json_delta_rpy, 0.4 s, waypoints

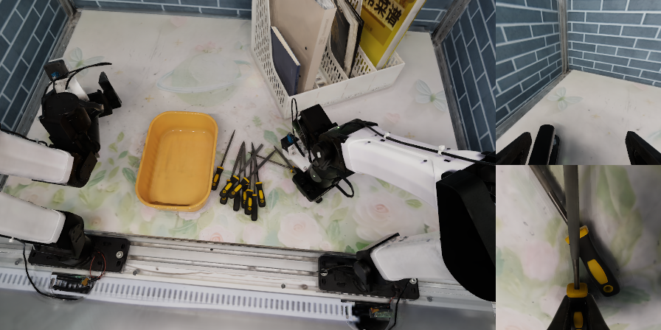R 186 -189 18, 5 5 -100, 66 -75 -1, 14. L 353 354 134, 92 37 -14, 38 -93 4, 93. Camera -96 -63 710, 43 3 -90, 9 -100 0

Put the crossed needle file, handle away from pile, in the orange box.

{"right": {"position": {"x": -1.8, "y": 2.0, "z": 39.1}, "rotation": {"roll": 0.4, "pitch": -0.2, "yaw": -1.1}, "grip": 0.00}, "left": {"position": {"x": -0.7, "y": -2.0, "z": 0.3}, "rotation": {"roll": 0.0, "pitch": 0.3, "yaw": 0.0}}}
